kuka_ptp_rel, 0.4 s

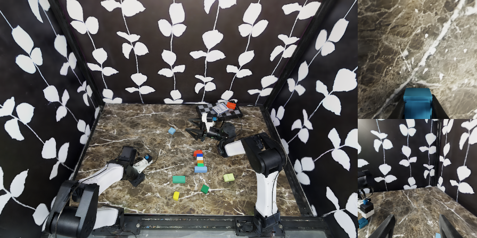R joints 22 120 56 80 -54 14, 403 -7 213, 25 95 16, 97 -25 -2, 59. L joints -9 75 28 -28 10 32, 213 239 19, 21 -22 -95, -68 -74 2, 31. Camera -125 52 898, 64 -1 -77, 0 -100 1

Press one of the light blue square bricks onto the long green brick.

R: GRIP(59.8)
L: PTP_REL {A1 -21.67, A2 7.22, A3 12.48, A4 -4.07, A5 0.84, A6 3.65}
L: GRIP(0.0)
